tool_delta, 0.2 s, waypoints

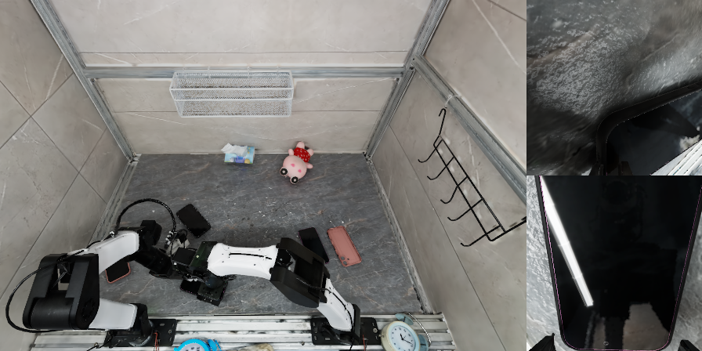R -143 854 236, -1 100 0, 28 0 96, 72. L -272 865 276, 54 83 -15, 80 -56 -21, 12. Camera 888, 0 77 64, 100 0 0

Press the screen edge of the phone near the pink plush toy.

R498500505500498500499 L496497498503498500499
